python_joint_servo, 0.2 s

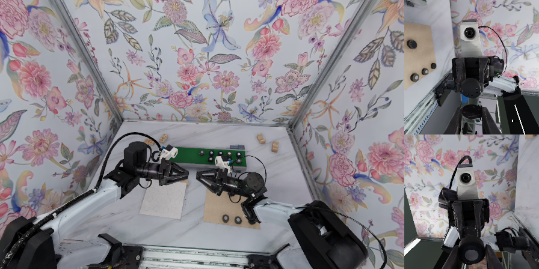R joints 31 88 26 72 -48 102, 242 -10 238, 17 98 13, -5 14 -99, 29. L joints -22 74 43 5 66 -67, 239 48 250, 1 -98 -17, 0 -17 98, 24. Camera -44 -36 809, 65 4 -76, 6 -100 -1
right.servo_j([0.547, 1.536, 0.453, 1.258, -0.846, 1.772])
right.gripper.move(0.029)
left.servo_j([-0.380, 1.294, 0.758, 0.095, 1.159, -1.172])
left.gripper.move(0.024)

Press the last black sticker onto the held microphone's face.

right.gripper.move(0.022)
left.servo_j([-0.411, 1.322, 0.750, 0.177, 1.117, -1.226])
left.gripper.move(0.020)
